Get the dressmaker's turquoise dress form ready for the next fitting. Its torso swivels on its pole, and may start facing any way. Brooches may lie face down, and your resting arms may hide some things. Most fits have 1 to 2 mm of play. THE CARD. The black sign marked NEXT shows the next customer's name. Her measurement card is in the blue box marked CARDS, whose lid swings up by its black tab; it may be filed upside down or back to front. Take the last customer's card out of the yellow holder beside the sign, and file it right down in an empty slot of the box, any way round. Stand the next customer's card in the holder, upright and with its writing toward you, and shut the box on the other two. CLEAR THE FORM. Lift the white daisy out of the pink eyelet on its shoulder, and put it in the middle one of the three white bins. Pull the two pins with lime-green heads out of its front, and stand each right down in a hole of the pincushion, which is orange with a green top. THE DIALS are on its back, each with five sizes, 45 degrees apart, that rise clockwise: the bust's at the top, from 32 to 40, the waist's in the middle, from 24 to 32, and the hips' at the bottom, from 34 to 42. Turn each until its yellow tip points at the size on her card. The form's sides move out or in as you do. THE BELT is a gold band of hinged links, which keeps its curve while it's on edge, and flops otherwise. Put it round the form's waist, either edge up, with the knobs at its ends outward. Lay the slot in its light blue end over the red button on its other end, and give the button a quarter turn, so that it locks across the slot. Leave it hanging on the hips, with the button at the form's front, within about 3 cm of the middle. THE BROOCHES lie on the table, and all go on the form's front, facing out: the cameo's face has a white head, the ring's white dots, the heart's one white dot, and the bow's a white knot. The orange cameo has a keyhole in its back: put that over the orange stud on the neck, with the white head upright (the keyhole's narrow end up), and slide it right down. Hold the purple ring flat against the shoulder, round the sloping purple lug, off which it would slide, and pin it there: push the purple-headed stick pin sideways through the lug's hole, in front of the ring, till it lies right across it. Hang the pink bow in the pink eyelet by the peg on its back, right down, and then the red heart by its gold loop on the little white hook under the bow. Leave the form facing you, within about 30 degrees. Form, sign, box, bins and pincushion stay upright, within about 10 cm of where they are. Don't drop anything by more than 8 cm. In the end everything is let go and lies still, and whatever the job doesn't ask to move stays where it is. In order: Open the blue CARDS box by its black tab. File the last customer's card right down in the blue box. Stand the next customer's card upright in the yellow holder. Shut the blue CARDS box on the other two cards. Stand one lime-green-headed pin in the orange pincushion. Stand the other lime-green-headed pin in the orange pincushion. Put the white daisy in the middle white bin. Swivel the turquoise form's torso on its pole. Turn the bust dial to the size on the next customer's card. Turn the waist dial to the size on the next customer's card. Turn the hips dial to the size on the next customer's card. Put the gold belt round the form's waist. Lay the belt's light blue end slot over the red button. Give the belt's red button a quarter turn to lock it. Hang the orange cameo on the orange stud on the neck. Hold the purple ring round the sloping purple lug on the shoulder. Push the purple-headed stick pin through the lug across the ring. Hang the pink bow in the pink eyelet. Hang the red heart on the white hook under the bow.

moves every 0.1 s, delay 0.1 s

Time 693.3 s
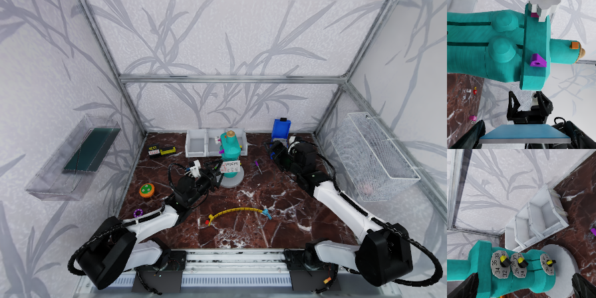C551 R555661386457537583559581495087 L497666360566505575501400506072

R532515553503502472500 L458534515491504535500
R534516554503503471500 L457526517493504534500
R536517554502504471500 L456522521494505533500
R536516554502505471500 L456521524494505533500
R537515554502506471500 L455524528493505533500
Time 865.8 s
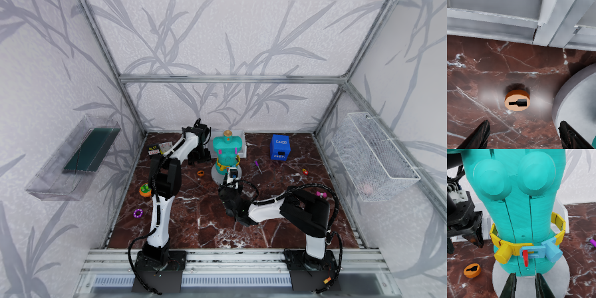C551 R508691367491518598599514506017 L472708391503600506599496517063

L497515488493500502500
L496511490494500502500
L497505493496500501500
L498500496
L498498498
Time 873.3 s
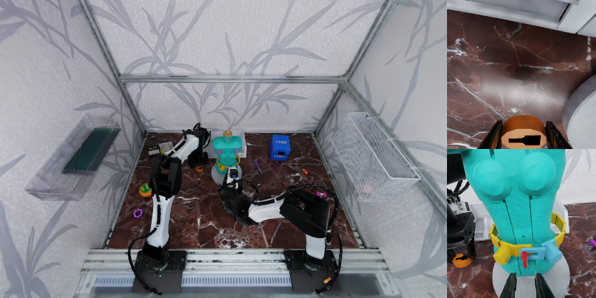C551 R508691367491518598599514506017 L470712388500600500598500522037

hold
L500501501500500500490
R511488493502493498533 L501495491505509495490
R523477486504486496533 L502489481509518491490
R530467478506480494517 L503479473514526487504
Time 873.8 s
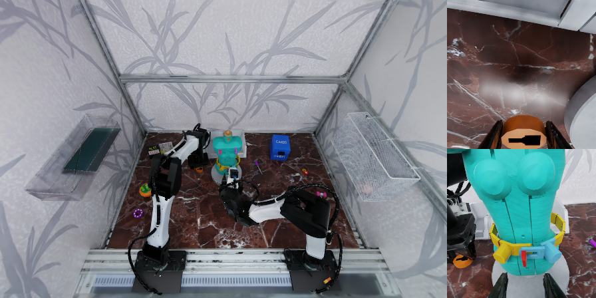C551 R511690365488518598599511511049 L469715382501600498599500516037

R528456477508476495500 L508465482520529483500
R522455475508474494500 L511461489524531481490
R521462473508472492500 L512465490524532481490
R520468471507471489500 L514470488523533483490
R520476470506470486500 L516470487523534484504
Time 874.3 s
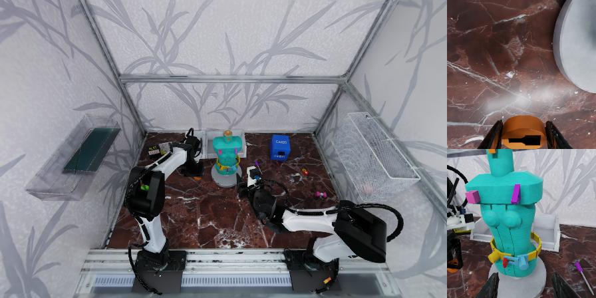C551 R526670357464507593593507535049 L470705370521597513596482479037

R518481468504470484500 L518467487524534484500
R517487466503469482500 L519465487525534484490
R515495464502468480500 L520464487527534485490
R514501463500468479500 L522463486527534485490
R512502462499467479500 L524463486528534486504
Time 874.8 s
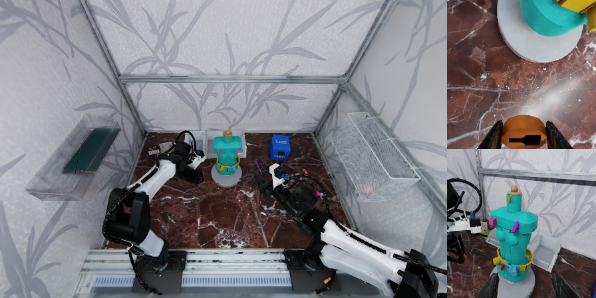C551 R540654349442502581581492558049 L474696362543587524577478440037

R511495460499465481500 L525462486529534486500
R511489458499464484500 L527462485530534486490
R511487454499463486500 L528462484530534486490
R509487451499461487500 L529461485531533486490
R508486449499460488500 L530460485532533486504
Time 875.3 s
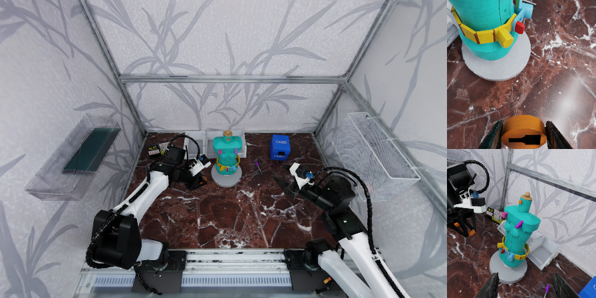C551 R554643341425510565561475575049 L481685356564572527546492412037

R486494459498464493500 L532460484533532486500
R466504470496470497500 L532459484534532486490
R465513476495478500500 L534459483535532486490
R482510486497488500500 L534459483536531486504
R497509496497497500500 L535459483536530486500
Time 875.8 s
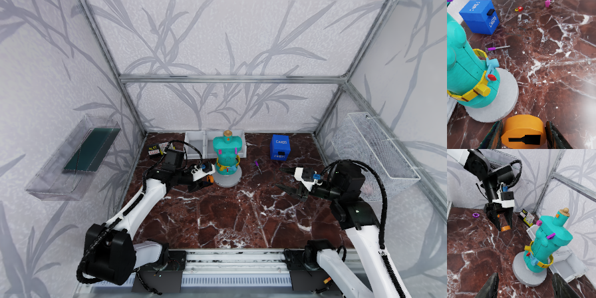C551 R548639332410516540534471589049 L491675350580554524514522403037

R499509498497498500500 L535459483537529485490
R499508498497498501500 L535458484538528485490
R499508498497498501500 L535459484539528485490
R499507497498498501500 L535458484540527484504
R499502497 L535459484540526484500
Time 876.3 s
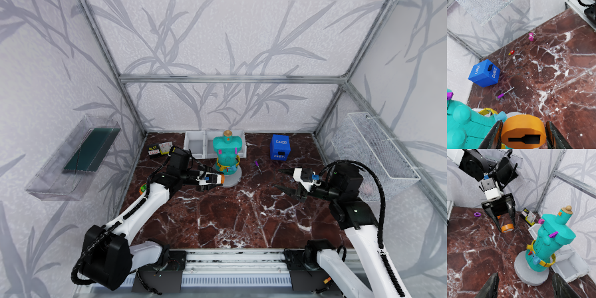C551 R548641332409517539534472590049 L504664346593535514490558419037

R499500497 L536464485539525484490
R499498498 L537467486539525485490
R499499498 L537468486539524484504
L536466486540523483500
L537461487542522481490
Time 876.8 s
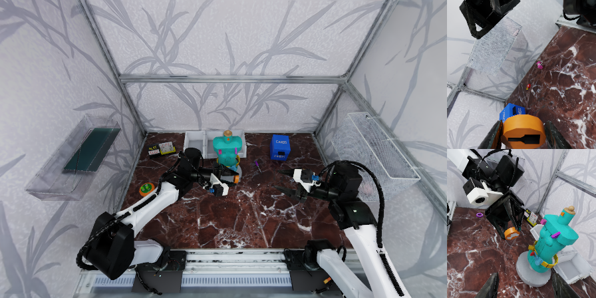C551 R548641332409516538532472590049 L518658341598519497482586452037

L538458488543521480490
L538460488544520479504
L538464488543519479500
L537467487543519479490
L537469487542519478490
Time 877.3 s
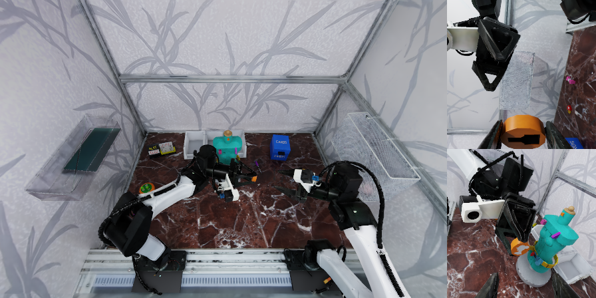C551 R548641332409516538533472590049 L533650339598506481493600494037

L524474489532514483504
L510481492521509488500
L500486493513505493490
L499488495508503495490
L499489496506503496504
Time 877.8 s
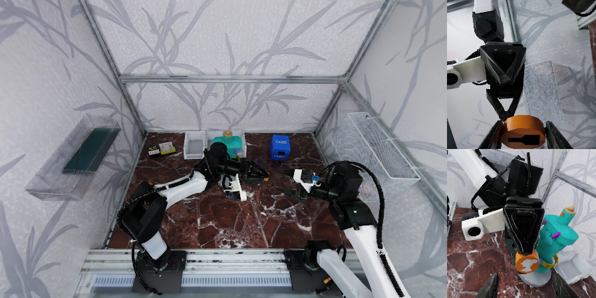C551 R548641332409516538533473590049 L541646336595500469507597521037

L499489497505503496500
L499491497504502497490
L499494498502501498490
hold
L500500500500500500504
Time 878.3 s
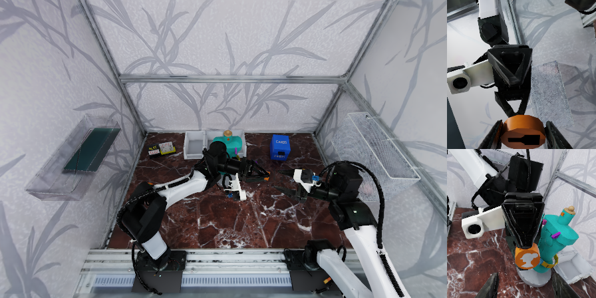C551 R548641332409516538533473590049 L541643335594498467511596526037

hold
L500500500499500500490
R495501505499498501500
R491501508498497502500
R490501508498497502500 L500501500499500501504
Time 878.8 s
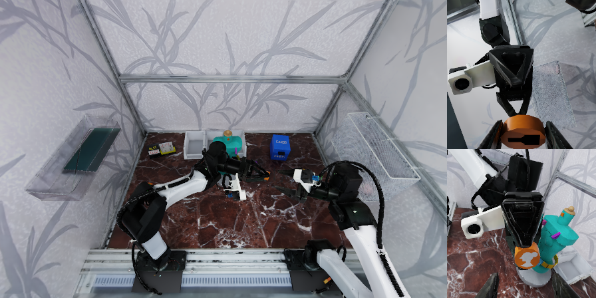C551 R547641332408515536532473591049 L541642335594498467512596526037

R490501508
R491500507 L500502501499500501490
R491499507
R491501508
R492501508 L500502500499500501504
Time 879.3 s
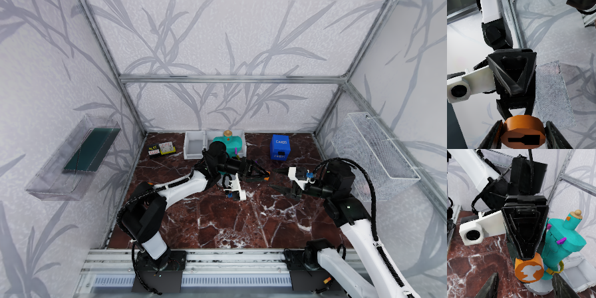C551 R543642334407515534529475592049 L541643335594498466511596526037

R492501508
R494501508 L500501500499500500490
R496501507
R498501505
R499500504 L500500500500500500504
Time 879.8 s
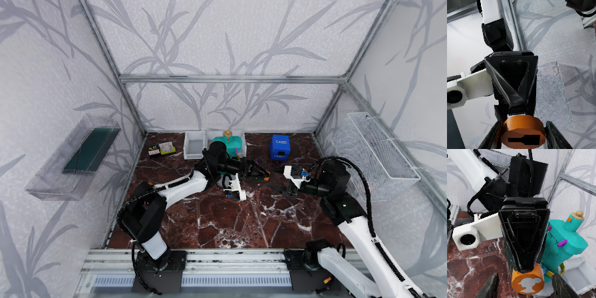C551 R541642335407515534530475592049 L541643335594498466511596525037

R499500503
R499500503 L500500500501500499490
R499500502
R499500502
L500501500500500500504
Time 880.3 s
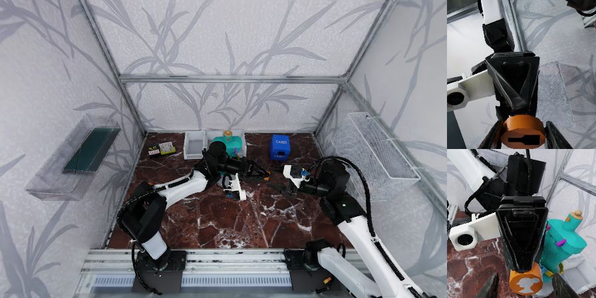C551 R541642335408515535531475592049 L541642335594498466512596526037

L500502500
L500502500499500501490
L500502500
L500502500
L500502500499500501504
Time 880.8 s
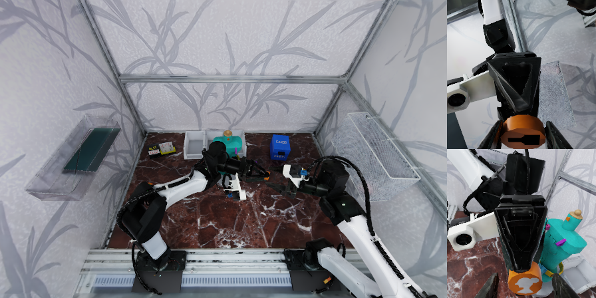C551 R541642336408515535531475592049 L541642335594498466512596526037

L500502500
L500502500499500501490
hold
hold
R500499500501500500472 L500501500500500500504
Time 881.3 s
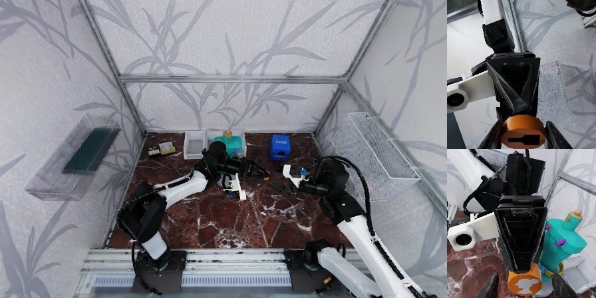C551 R541642336408515535531475592049 L541643335594498466511596525037

R500499500501500500472
R500499500501500500486 L500500500501500500490
R500499500501501500493
R500499500501501500493
R500499500500500500493 L500500500500500500504
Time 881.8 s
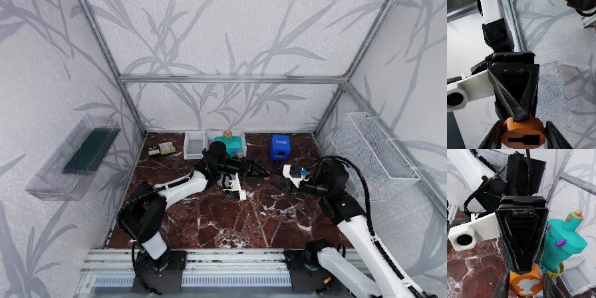C551 R540643336408515535531475592029 L541643335594498467511596525037

hold
L500500500500500500490
hold
hold
L500500500500500500531
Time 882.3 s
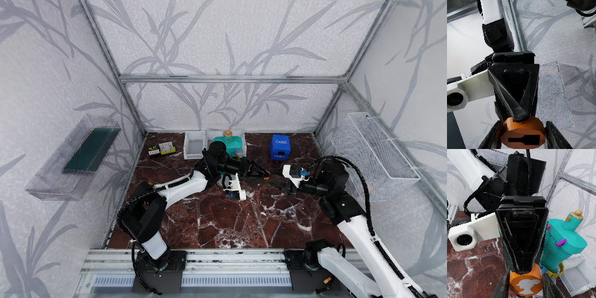C551 R540643336408515535531475592029 L541643335594498467511596525037

L500500500500500500531
L500500500500500500520
hold
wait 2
L487500506
L473500512501499499500
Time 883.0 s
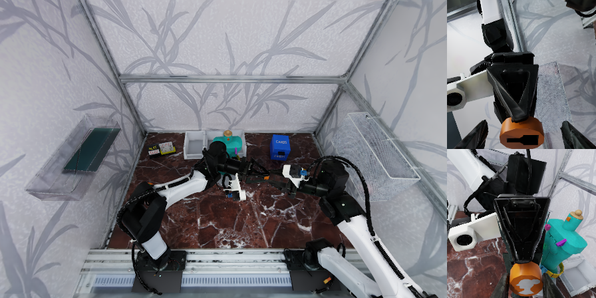C551 R540642336408515535531475592029 L541643335594498466510596525066

L460504514498496501500
R500500500500500500504 L452503511496493502500
R500501500500500500490 L453502500492489504500
L457504495488485506500
R493500507499508502504 L460511494484482509500
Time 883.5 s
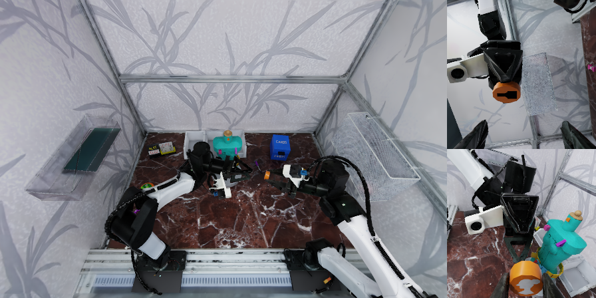C551 R540642336408515535531475592029 L524648339597501477503598519066

R485500515498515504500 L462517499481479510500
R480501523497521505500 L462523504479476512500
R482504532496527506490 L462526505477475512500
R486503537496532506490 L462528505476475512500
R488504540496534506504 L461529505476475513500
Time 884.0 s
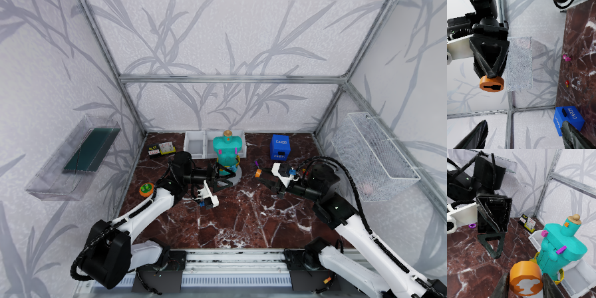C551 R530641339413513548545478587029 L508654338599511503489599497066

R490504541496535507500 L460531505475475513500
R492502541497535507500 L460532503475475513500
R492497539498535508490 L459535501474475513500
R493490537500534509490 L458536500474475513500
R493483535501534511504 L457536499474475513500
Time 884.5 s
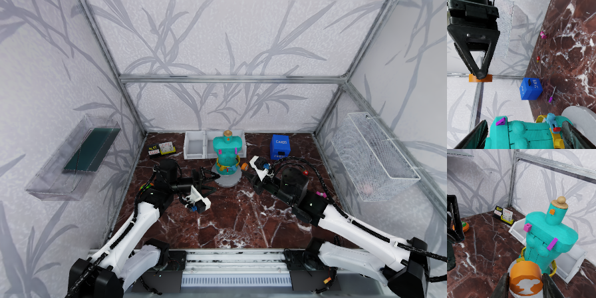C551 R520648350434518573571485569029 L493662339592529527480593469066

R493482534501533511500 L457537498474475512500
R493485532501533511500 L458535496475476512500
R492488531500532510500 L457533496476476512500
R492491529500532510490 L457530495477476512500
R492492527500531509490 L457526496478476512500
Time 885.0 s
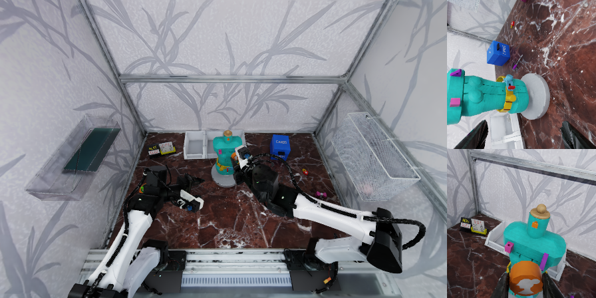C551 R511646362461515591591491540029 L477675339575552541481576437066

R493494528499530509504 L457522495480476512500
R494496529499529508500 L457521495480476512500
R501500532499522505500 L456522495480476512500
R506504532499514502500 L456522495479476512500
R509506521499508499500 L456522495480476512500
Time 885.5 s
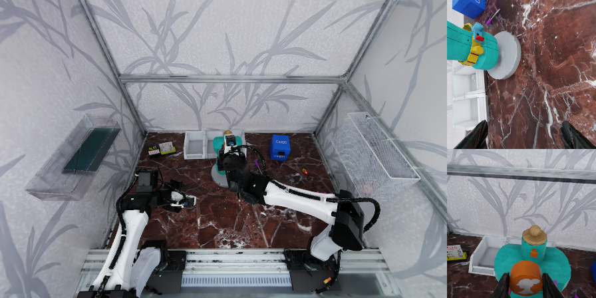C551 R505643373486513598599499515029 L461684338553572545493556417066

R509504513499506499490 L456522494480475512500
R504504504499503499490 L455521494480475513500
R501505501499502499504 L455520494481475513500
R501506501 L454519495482475513500
R501506501 L454519495482475513500
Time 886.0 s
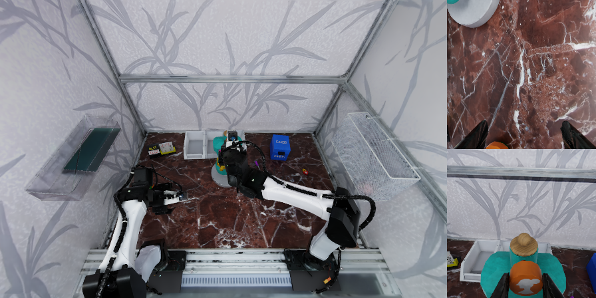C551 R508643377490513599599500511029 L445694336529589534512532406066

R501505501 L454518495482475514500
R501504501500502498490 L454517496482475514500
R501502500500501499504 L453517495482475514500
L452517495482475514500
L453517495482475514500
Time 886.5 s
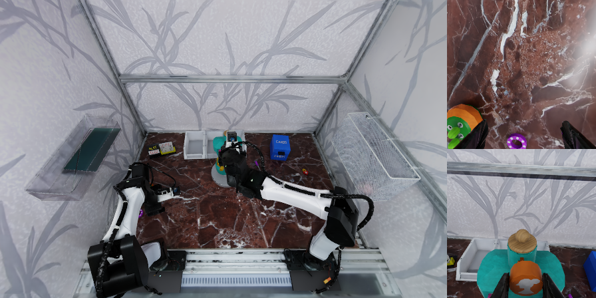C551 R508644377492514599600499509029 L429703334507599515536511407066

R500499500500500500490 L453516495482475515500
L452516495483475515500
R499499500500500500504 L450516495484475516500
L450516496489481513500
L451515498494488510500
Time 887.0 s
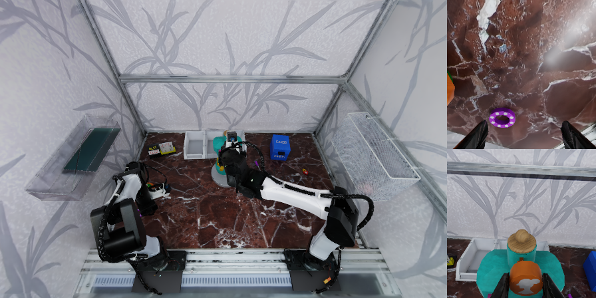C551 R508644377492514599600499508029 L413713332492599490560497420066

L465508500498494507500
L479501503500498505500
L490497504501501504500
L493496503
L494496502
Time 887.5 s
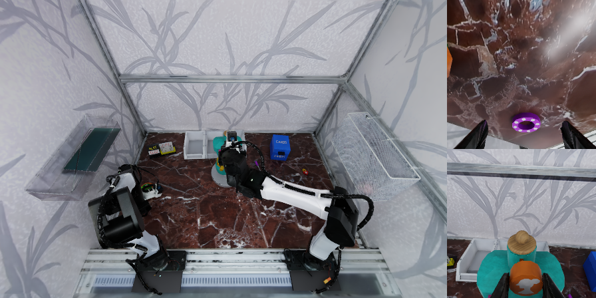C551 R508644377492514599600499508029 L405715332489599488565498424066

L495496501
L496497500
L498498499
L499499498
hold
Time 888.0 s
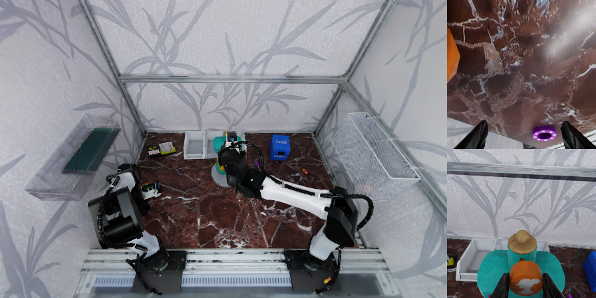C551 R508644377492514599600499509029 L404715333487598488564500423066

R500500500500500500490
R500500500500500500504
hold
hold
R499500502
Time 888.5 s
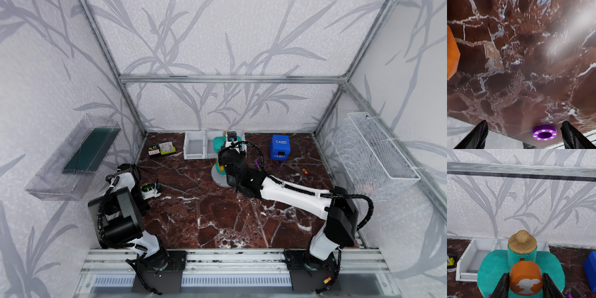C551 R508644377492514599600499509029 L404715332487598488564500424066

R497500505500500500490
R496501506
R498501505500500500504
R500501503
R501500503
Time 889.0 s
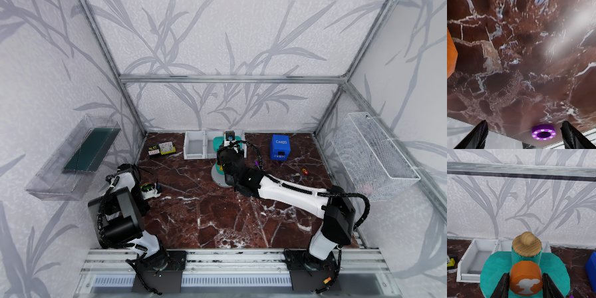C551 R507644378492514599600499509029 L404715332487598488564499424066

R501499502
R501499502
R501499502
R501500502
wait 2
R500500503
R500500506
R500499506
R500499505
R499499503
R499499502
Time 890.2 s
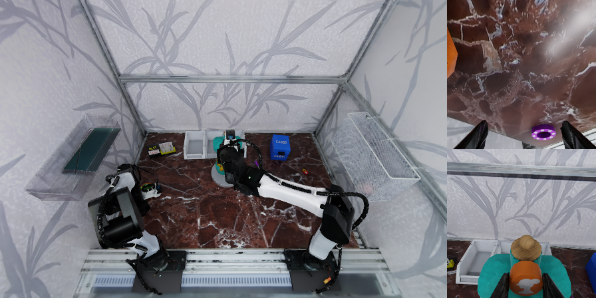C551 R507644380492514599600499509029 L404715332487598488564499424066

R499499503
R500500503
R500500503
R500500503
R499500505
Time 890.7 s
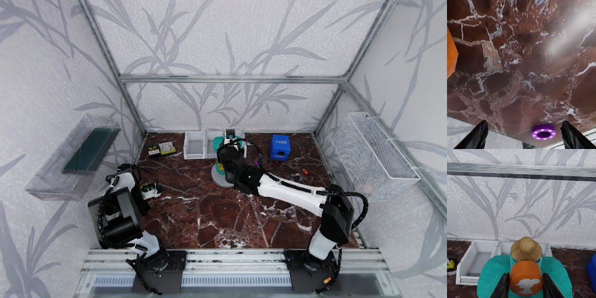C551 R507644380492514599600499509029 L404715332487598488564499424066

R499499506
R499499505
R499499502
hold
hold
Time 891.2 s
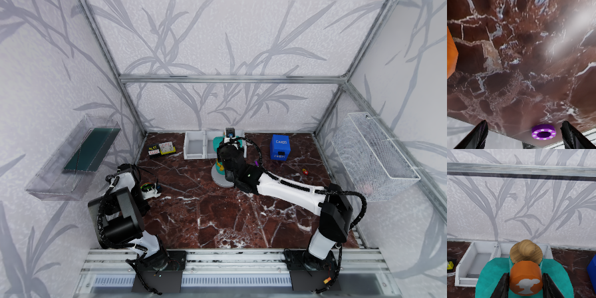C551 R507644382492514599600499508029 L404715332487598488564499424066

R499503499
R498505498501499500500
R498508497
R498508497
R499511497
R500514498
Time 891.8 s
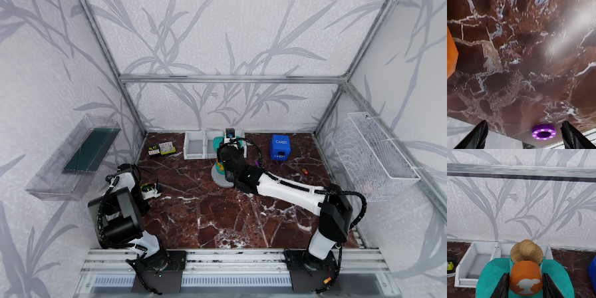C551 R507644382492513599600500509029 L404715332487598488564499424066

R500516498
R500516498
R499516497498499497500
R499516497498499497500
R499516497497499497500
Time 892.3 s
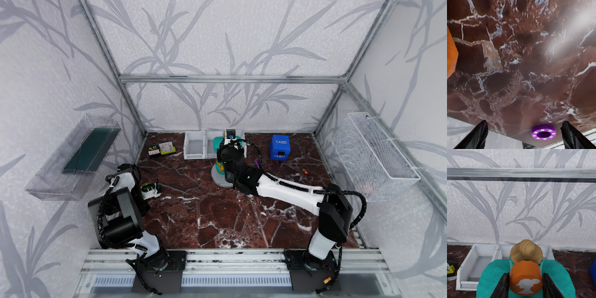C551 R507644382492511599600502508029 L404715332487598488564499424066

R500516498497499497500
R500516498497499497500
R499515498498499497500
R499508498499499498490
R500503499
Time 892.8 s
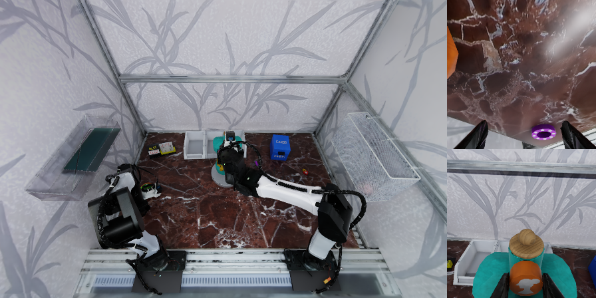C551 R507648381491513599600500509029 L404715332487598488564499424066

R500503500499500499504
R500503500499500499516
R500503500499500499516
R501502500499500499510
hold
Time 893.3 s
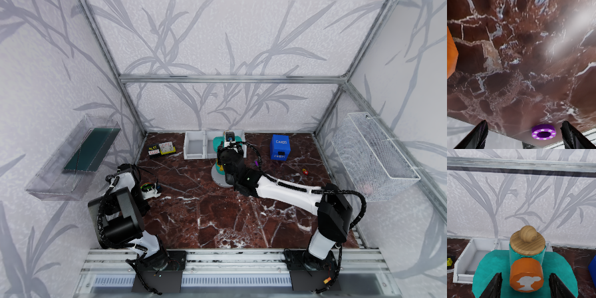C551 R506649381491515598599498510044 L404715332487598488565499424066

R501497500
R501496500
R502494486
R503492473
R511496461498500501500
R520493457496500502500
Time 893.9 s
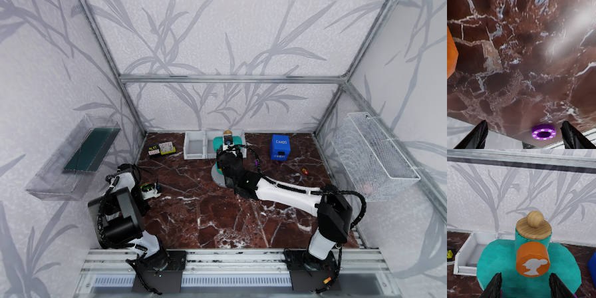C551 R505653375489518598599494513044 L404715332487598488565499424066

R525488468497502504500
R532496477493503503500
R536509481489502501500
R539519482486501498500
R539522486483499498500
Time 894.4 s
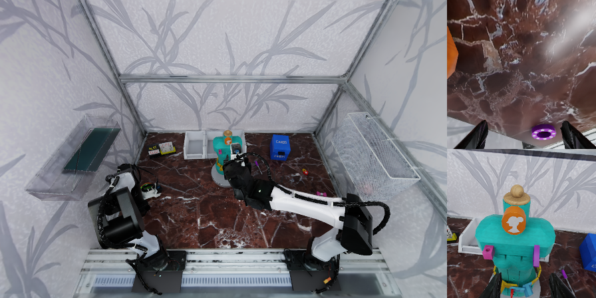C551 R515655365488528595599495513044 L404715332487598488565499424066

R539524492482498498500
R536524496483498499500
R533527500482497498500
R530527504482495498500
R528525506483495499500
